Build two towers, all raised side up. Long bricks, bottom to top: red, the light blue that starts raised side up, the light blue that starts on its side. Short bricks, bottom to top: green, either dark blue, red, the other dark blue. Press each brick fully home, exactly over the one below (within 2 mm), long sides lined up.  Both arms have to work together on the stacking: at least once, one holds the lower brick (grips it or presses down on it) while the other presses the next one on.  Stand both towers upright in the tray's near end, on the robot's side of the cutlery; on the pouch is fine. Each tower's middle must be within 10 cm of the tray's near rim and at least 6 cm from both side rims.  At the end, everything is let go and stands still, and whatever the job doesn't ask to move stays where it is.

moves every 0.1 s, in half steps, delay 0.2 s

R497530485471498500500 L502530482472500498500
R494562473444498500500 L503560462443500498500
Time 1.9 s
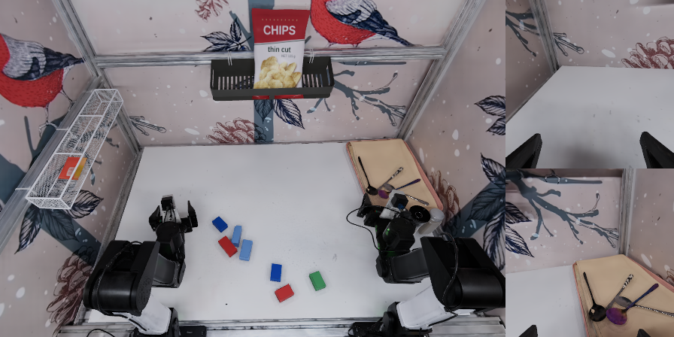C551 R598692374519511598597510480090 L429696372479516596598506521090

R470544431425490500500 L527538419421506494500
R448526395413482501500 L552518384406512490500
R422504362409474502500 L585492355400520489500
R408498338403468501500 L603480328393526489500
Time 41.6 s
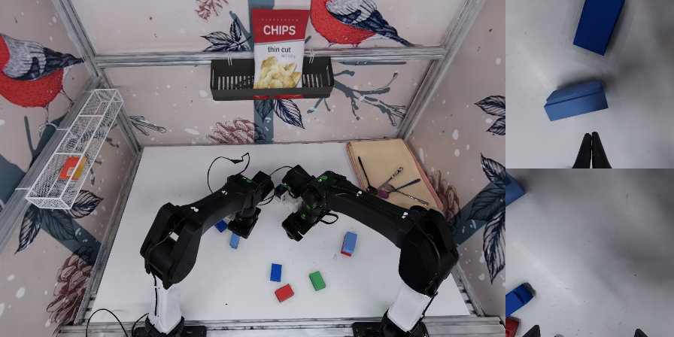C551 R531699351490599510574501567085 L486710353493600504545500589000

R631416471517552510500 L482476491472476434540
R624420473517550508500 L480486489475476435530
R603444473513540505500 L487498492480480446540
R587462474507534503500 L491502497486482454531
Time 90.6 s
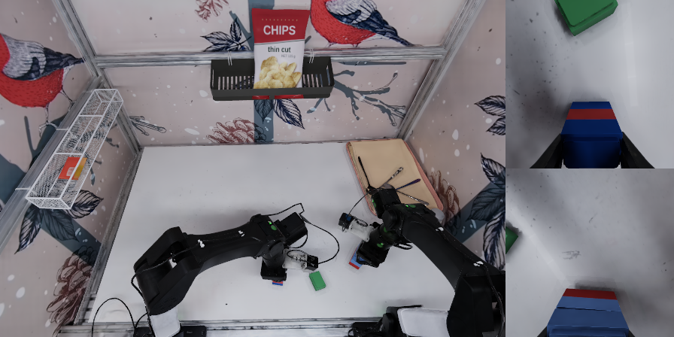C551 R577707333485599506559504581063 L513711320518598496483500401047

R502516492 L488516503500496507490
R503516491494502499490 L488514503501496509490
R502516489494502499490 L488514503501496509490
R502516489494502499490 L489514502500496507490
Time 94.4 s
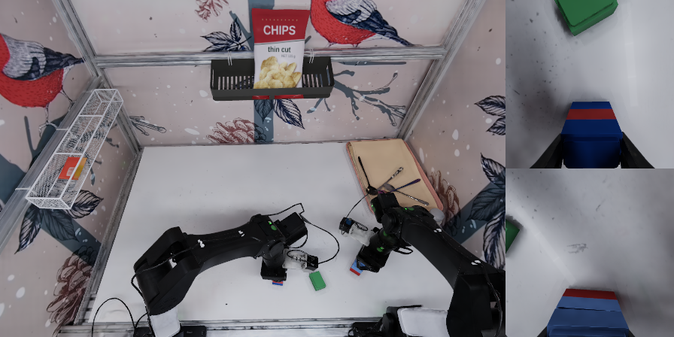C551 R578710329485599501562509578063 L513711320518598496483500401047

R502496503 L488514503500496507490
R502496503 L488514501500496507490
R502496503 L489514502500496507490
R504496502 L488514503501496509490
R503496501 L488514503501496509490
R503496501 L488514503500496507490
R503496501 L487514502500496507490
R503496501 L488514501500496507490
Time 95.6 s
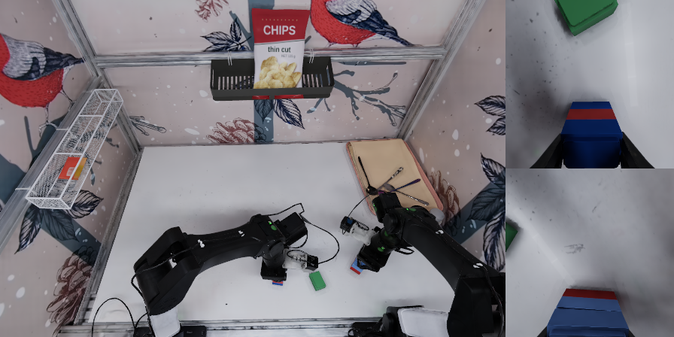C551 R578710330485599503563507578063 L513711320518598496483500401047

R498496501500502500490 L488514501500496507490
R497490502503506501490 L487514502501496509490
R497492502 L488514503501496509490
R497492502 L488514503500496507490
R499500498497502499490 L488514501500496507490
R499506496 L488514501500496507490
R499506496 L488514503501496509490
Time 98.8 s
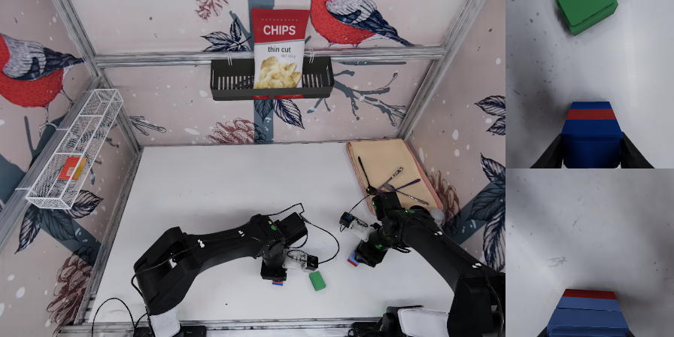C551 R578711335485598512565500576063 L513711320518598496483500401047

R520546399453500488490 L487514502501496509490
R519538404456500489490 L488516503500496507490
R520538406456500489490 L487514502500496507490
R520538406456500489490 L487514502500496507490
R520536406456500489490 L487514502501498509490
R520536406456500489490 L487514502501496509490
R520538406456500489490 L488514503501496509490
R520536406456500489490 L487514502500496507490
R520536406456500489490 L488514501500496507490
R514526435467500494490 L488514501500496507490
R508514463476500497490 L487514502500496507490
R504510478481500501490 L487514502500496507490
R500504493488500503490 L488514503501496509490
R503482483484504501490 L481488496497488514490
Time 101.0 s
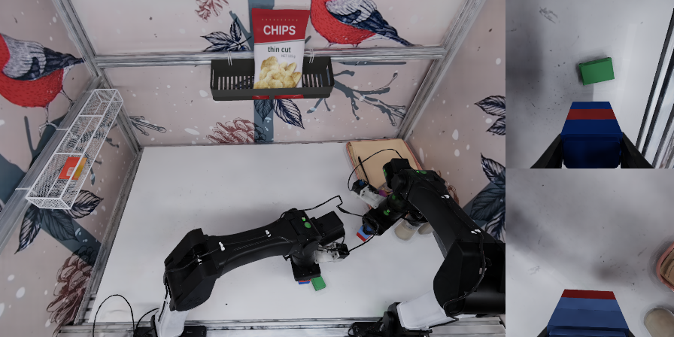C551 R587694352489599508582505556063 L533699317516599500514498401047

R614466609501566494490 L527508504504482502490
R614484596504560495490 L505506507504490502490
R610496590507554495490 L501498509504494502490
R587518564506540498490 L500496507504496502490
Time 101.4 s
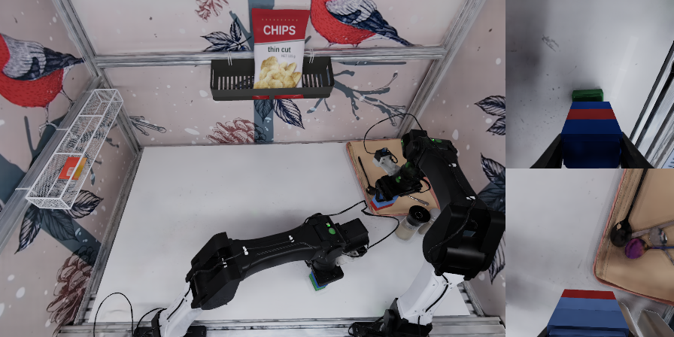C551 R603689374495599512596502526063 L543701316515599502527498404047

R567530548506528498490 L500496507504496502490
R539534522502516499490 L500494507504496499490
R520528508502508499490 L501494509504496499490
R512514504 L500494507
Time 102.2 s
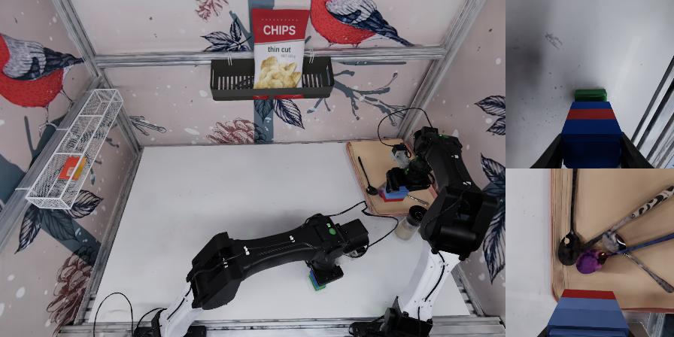C551 R616697383498599512600501505063 L542701316513599504529500404047

R509492503 L503494501
R508494502
R507494500
R504494499
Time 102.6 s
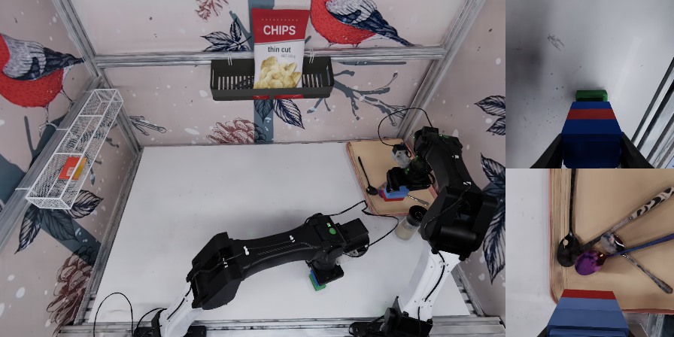C551 R617697383498599513600501504063 L543701317514599504529500404047

R503494501
R500494500
R500494500
R500494500
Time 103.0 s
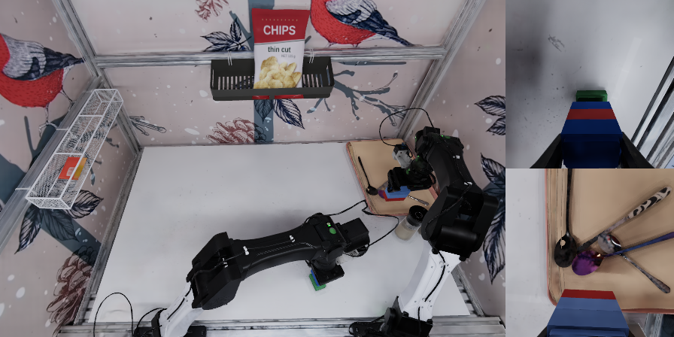C551 R618697383499599513600501504063 L543701317514599504529500404047

R500494500
R500494500
R500494500
R500494500
R500494500
R500496500
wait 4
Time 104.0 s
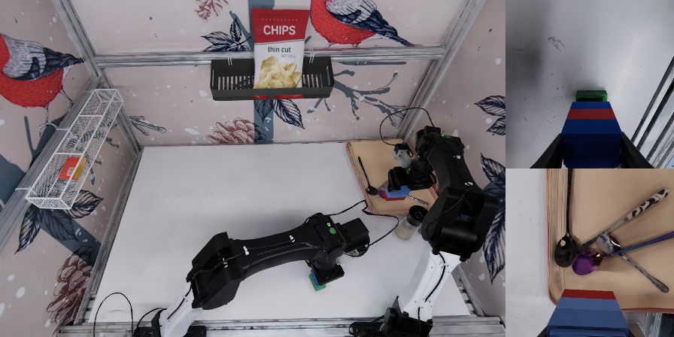C551 R618696384499599514600500504063 L543701317514599504529500404047

R507518503499496498490 L504510499500498500490
R513538505501492497490 L509520499502496499490
R514558503499492498490 L504526499
R512574499499494498490 L501532497499498503490
R506566498497496499490 L496530498
R499558496496496501490 L499522498
R501540502 L499522498
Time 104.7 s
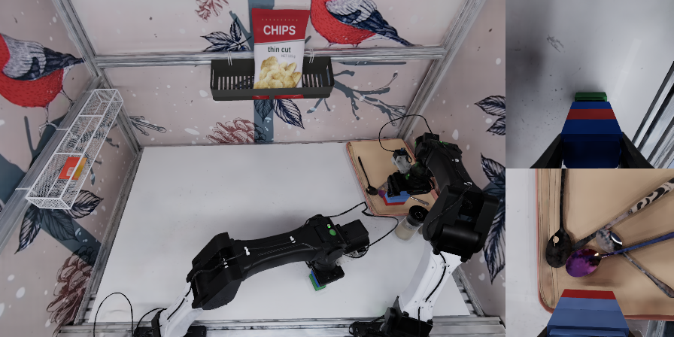C551 R619703382499599512600500505063 L543702317515599504531500405047

R501534502 L499522498
R501530502 L497522499
R500528500 L496522498
R499528498 L496520498
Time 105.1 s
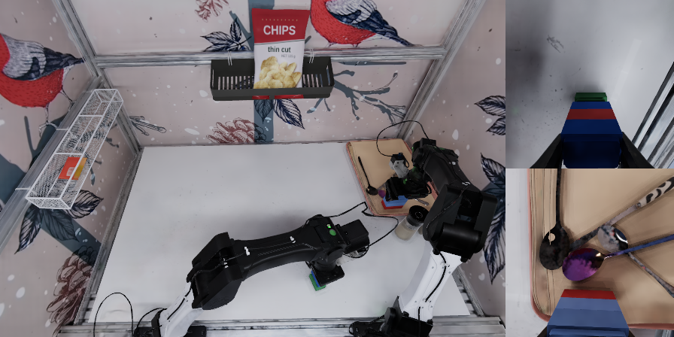C551 R619707382499599513600500506063 L543702317515599505531500405047

R499526498 L499512498
R499526498 L503504501
R499524498
R499524498494498502519
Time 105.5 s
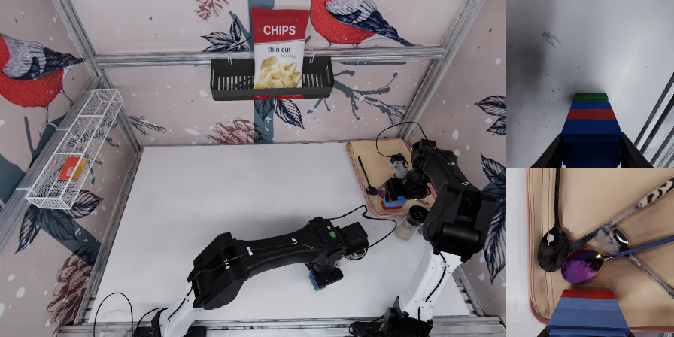C551 R619708382499599513600500506063 L543705316513599504531500405047

R499524496494498502519
R499524496494498502517
R499524496494498502500
R499524496494500502500
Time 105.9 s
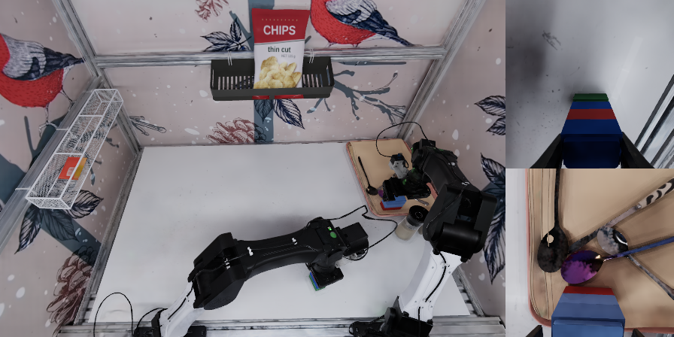C551 R619708382499599513600500506080 L543705316513599504531500405047

R499520496
R499512498
hold
R494474485494500502500
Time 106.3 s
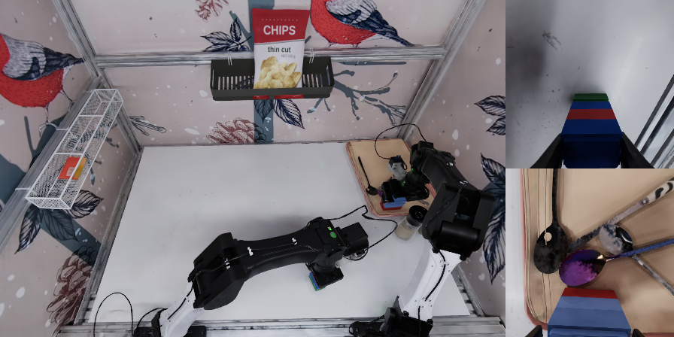C551 R619711382499599511600501507080 L543705316513599504531500405047

R491450470489500505500
R492414471491500504500
R494384477494500502500
R497380488500500500500
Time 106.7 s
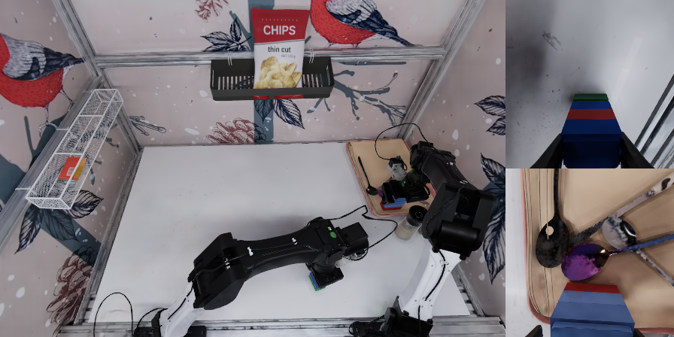C551 R619709380498600508600502507080 L543705316513599504531500405047

R496388491503500501500
R498416494504500499500
R499436498506500498500
R499460498
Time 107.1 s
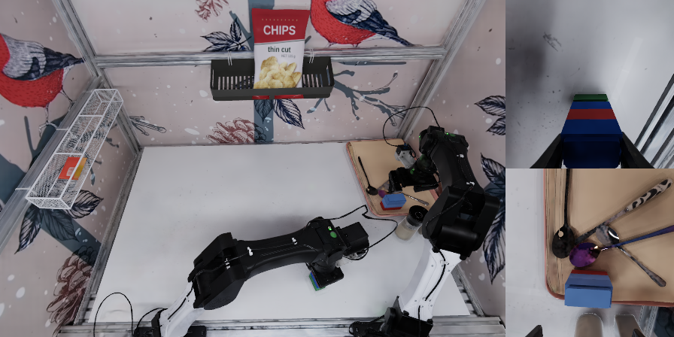C551 R620694381498600510600501506080 L543705316513599504531500405047

R498472497
R498478497
R498480497
R499480498
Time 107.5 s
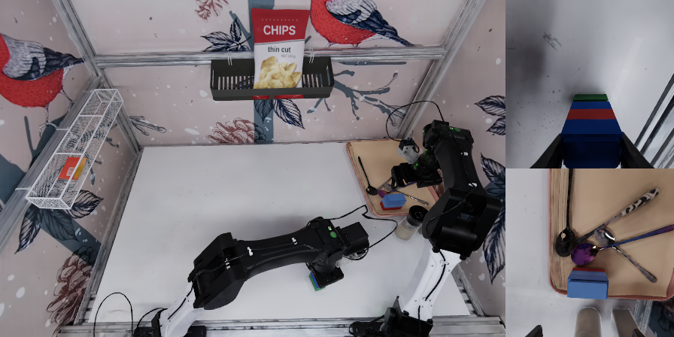C551 R620690381499599511600501506080 L543705317513599504531500405047

R497480499
R498480501
R498484501
R498488501
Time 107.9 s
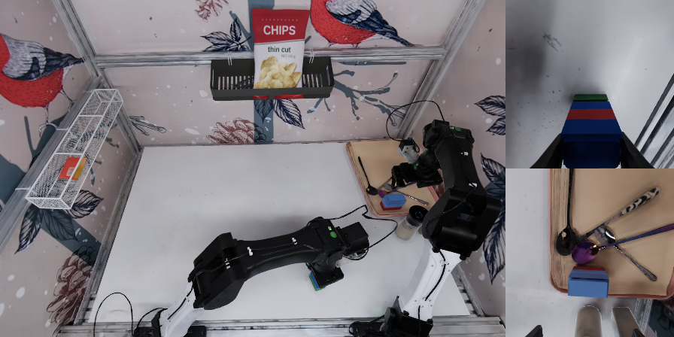C551 R620689381499599510600501506080 L543705317513599504531500405047

R497492499
R499492498
R498492501
R498492501
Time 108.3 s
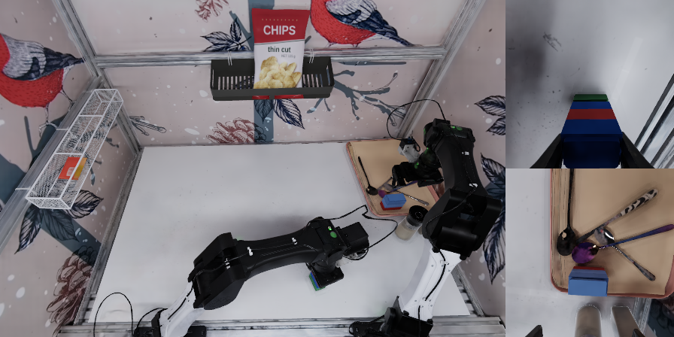C551 R620688381499599511600501506080 L543705317513599504531500405047

R498492501
R500494500
R500494500
hold
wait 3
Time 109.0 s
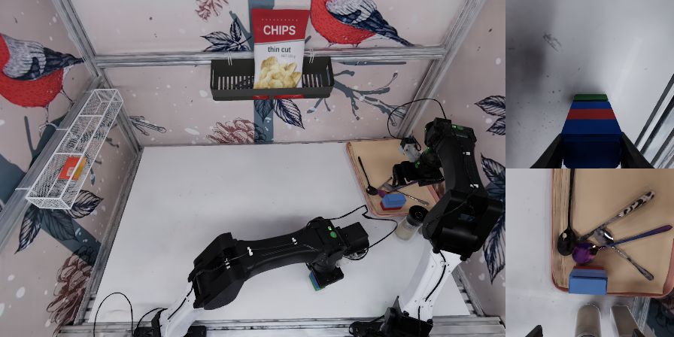C551 R620687381499599512600500506080 L543705317513599504531500405047

L497504502
L496508505
L493516505
L491524504498498504490
L492522503
L492518503
L492518503
L492518503
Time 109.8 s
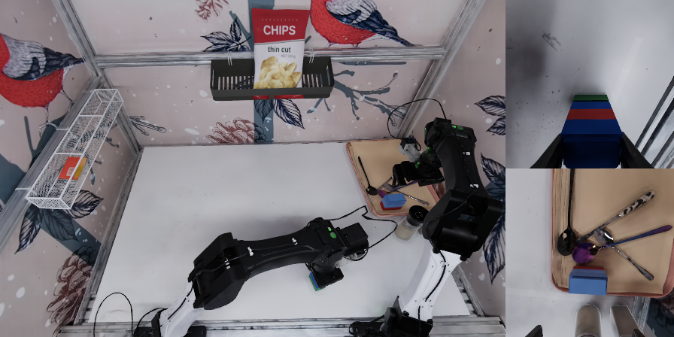C551 R620687381499599512600500506080 L543705316513599504531500405047

L493518500
L493518500
L493518500
L493516500
L491530497497500507490
L488546496495500511490
L481558494495500513490
L475568493494500519490
L468576488491500523490
L461586486489500527490
L446604481488500535490
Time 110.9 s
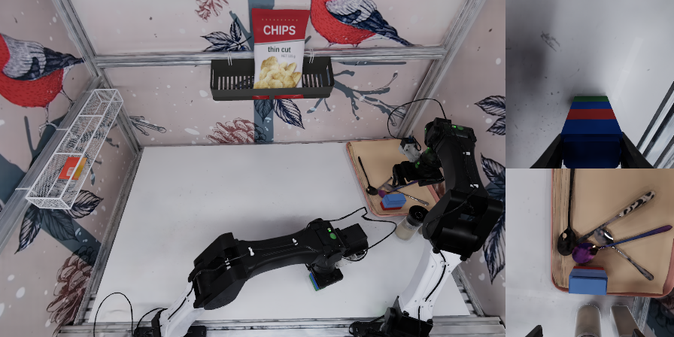C551 R620687381499599512600500506080 L543706316513599504531500405047

L433624476483500543490
L430626475485500545490
L426630473483500546490
L429624474485500545490
L430618475483500543490
L430618475483500543490
L430618475483500543490
L430618475483500543490
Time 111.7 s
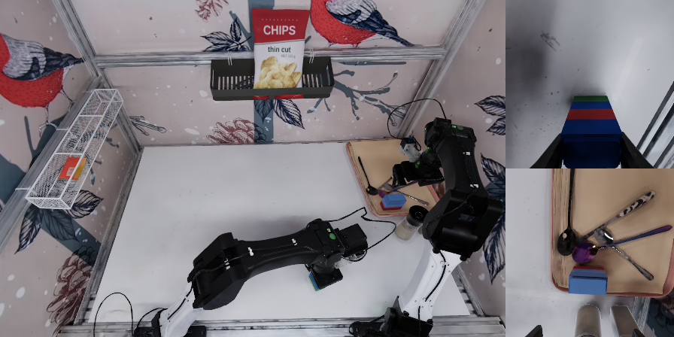C551 R620687381499599512600500506080 L543706316514599505531500405047

L430618475483500543490
L430618475483500543490
L430618475483500543490
L452582482490500528490
L472548490495500513490
L485532496499500506490
L497514499501500497490
L494518499498500501518
L492520498498500504518
L492522498498500504517
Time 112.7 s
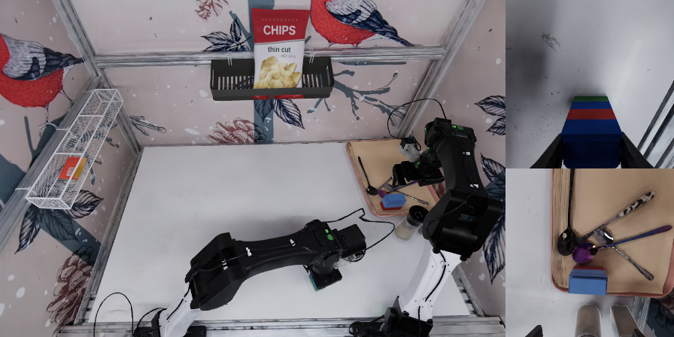C551 R620687381499599512600500506080 L543706316516599505531500405047

L497506499
L504492502
L507486503
L504486502
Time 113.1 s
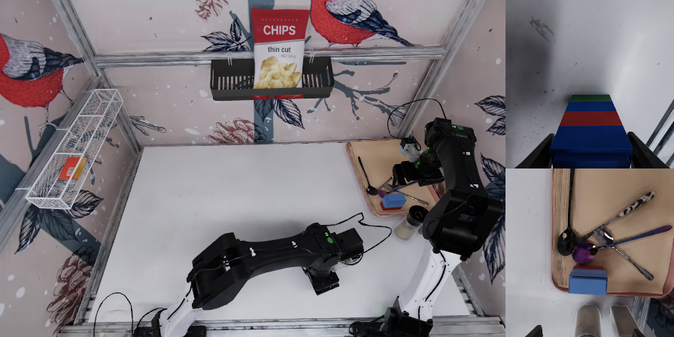C551 R620687381499599512600500506080 L541711316512599504531500405064

L504488502
R482490491500480500500 L492460498499500503500
R464480479503462501500 L478434493497498507500
R427482446504434499500 L475412503500492500500
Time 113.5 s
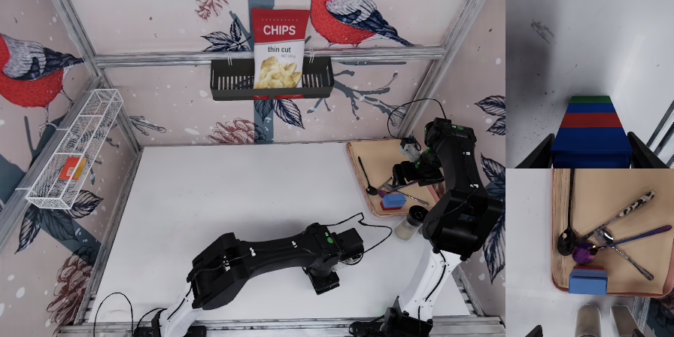C551 R620687381499599512600500507080 L541711316512599504531500405064

R389484416506412498500 L468406507502488496500
R363488393507400500500 L427418524503472491500
R357492390510394500500 L393426539505458487500
R359506386507396503500 L349444548507448488500
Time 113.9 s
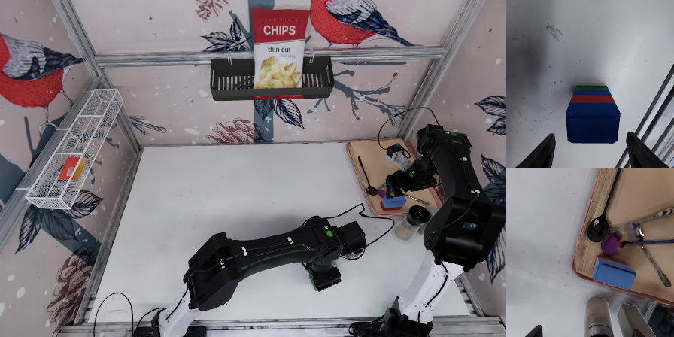C551 R608687372495599509593501536080 L539701316513599505534500406064

R360518385504398502500 L335456553508444490500
R362522384502400503500 L334466551509446492500
R362524384502402503500 L334472548508446494500
R365524384501404504500 L336476547509448496500
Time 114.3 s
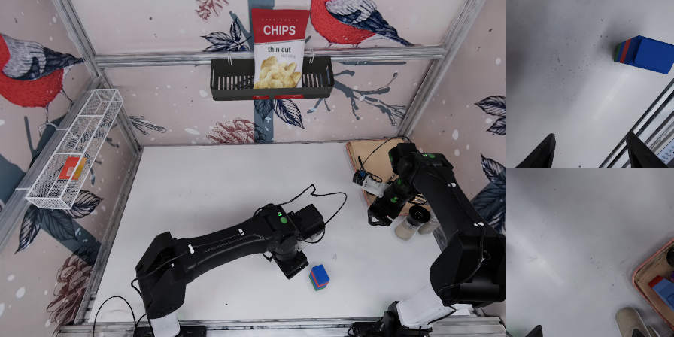C551 R585687352490599508561500579080 L514693323515598509556499417064

R365524384501408504500 L335478545509450496500
R376526391501414504500 L334480544509452496500
R385528397498422504500 L332482542508454497500
R408528415498436504500 L334484541509456499500
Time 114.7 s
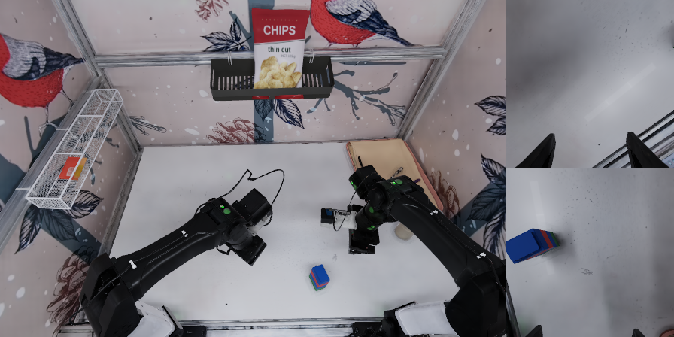C551 R561690334486599502512500599080 L487688331515597518579499439064

R421528428498446504500 L336486537507458500500
R454530447497466499500 L350488533506462498500
R476532461496478498500 L362490529506464498500
R495528475495490496500 L389494523504472499500
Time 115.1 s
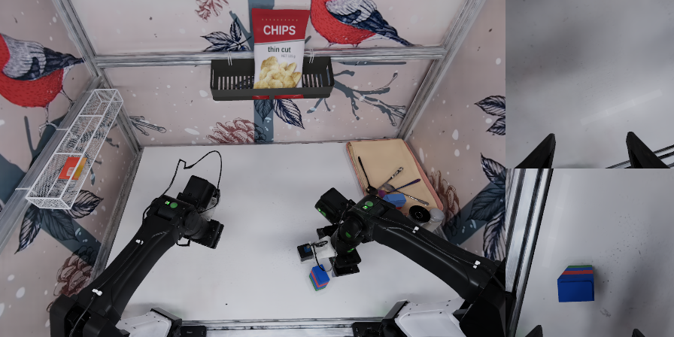C551 R545693321484599497475499597080 L458685340509595528594501467064

R503522486495496496500 L410494518504478499500
R505516489495498496500 L440494515503486498500
R507514488495498496500 L459494514503488498500
R507516488495498496500 L482494512
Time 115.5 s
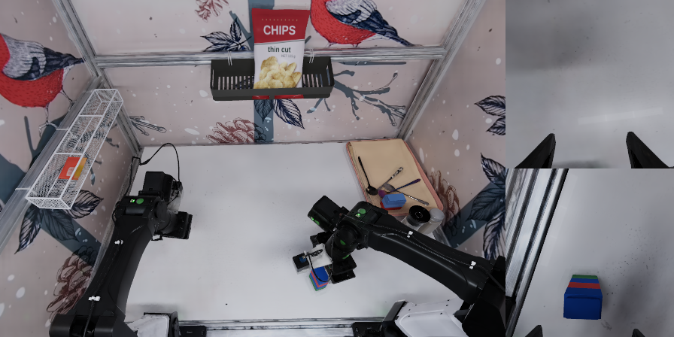C551 R542695318484599496469499595080 L438684343503595531599501489064

R507516488495498496500 L493492512
R505512489495498496500 L501490512
R503506493 L501490512504504499500
R502504496 L501490512504504499500
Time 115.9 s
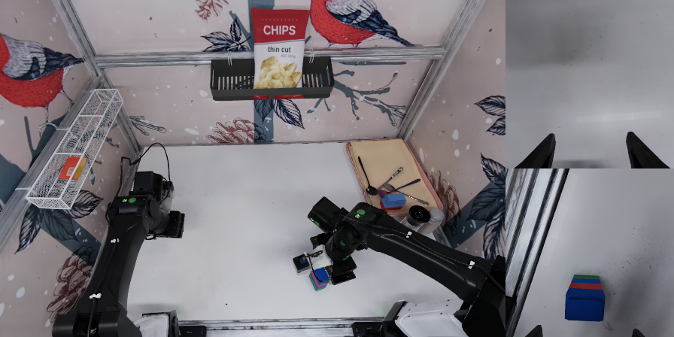C551 R543696317485599495469500595080 L434685344502595531600501493064

R502502496 L501490512
R502502496 L500492510
L499496506
L499498503
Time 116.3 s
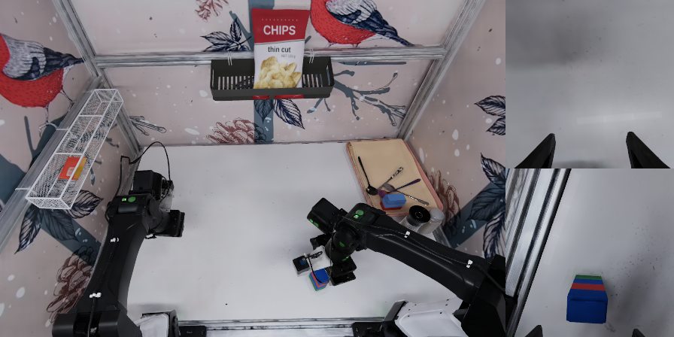C551 R543696317486599494468501595080 L434684345502595532600500492064

hold
hold
hold
hold
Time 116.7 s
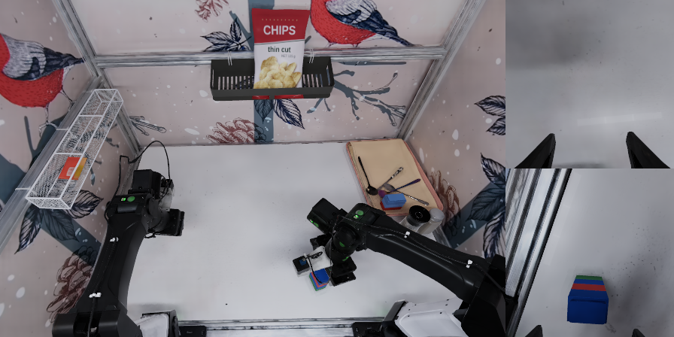C551 R543696317486599494468501595080 L434683345502595532600500492064

R495516506502504503500
R490532514505506507500
R489544512503506505500
R487544513505506504500
R490536510504504502500
R495530506501504502500
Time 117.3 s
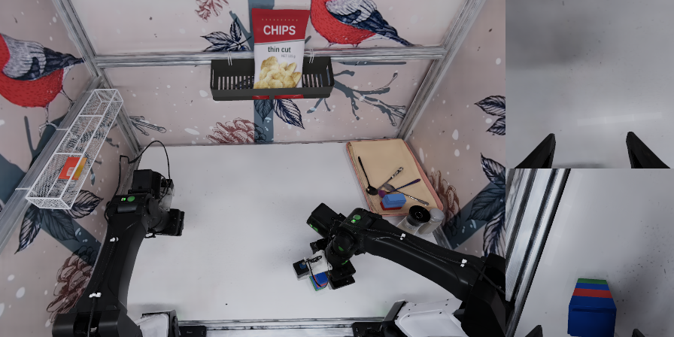C551 R543702316486599493468502595080 L434683345502595532600500492064

R496516508
R494506509
R492500510504504502490
R494500509504504502490
